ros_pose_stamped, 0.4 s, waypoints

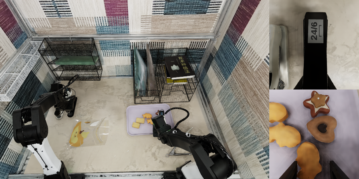R 279 -219 25, 58 -5 -81, -4 -100 3, 52. L 429 373 57, 34 0 -94, -1 -100 0, 28. Camera -123 -68 909, 63 0 -77, -2 -100 -2
right_pose: {position: {x: 0.2794, y: -0.2194, z: 0.0252}, orientation: {x: 0.952, y: -0.017, z: 0.305, w: 0.020}}
right_gripper: {position: 0.0521}
left_pose: {position: {x: 0.4289, y: 0.3734, z: 0.0574}, orientation: {x: -0.985, y: 0.003, z: -0.174, w: 0.000}}
left_gripper: {position: 0.0275}

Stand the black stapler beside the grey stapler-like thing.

right_pose: {position: {x: 0.2895, y: -0.2113, z: 0.0134}, orientation: {x: 0.942, y: 0.000, z: 0.336, w: 0.003}}
right_gripper: {position: 0.0526}
left_pose: {position: {x: 0.4282, y: 0.3740, z: 0.0270}, orientation: {x: -0.987, y: 0.003, z: -0.162, w: -0.001}}
left_gripper: {position: 0.0000}
